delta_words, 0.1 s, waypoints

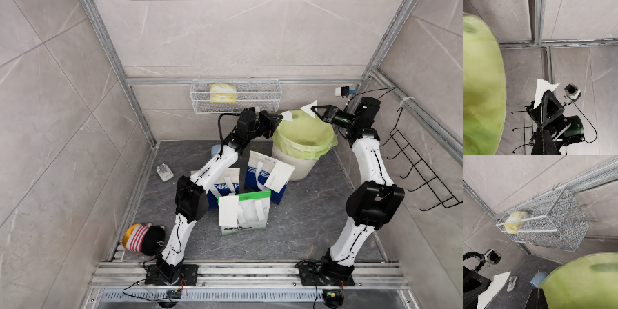R 343 474 655, -75 5 66, 56 57 59, 0. L 197 491 620, 84 -4 54, -4 -100 -3, 0. Camera 887, 0 76 65, 100 1 0

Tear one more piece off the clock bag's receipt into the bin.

R left 11 down 5 near 18 tipaway 4 ccw 8 tipright 4 close 1 L down 5 away 2 tipnear 1 ccw 1 tipleft 1 close 1
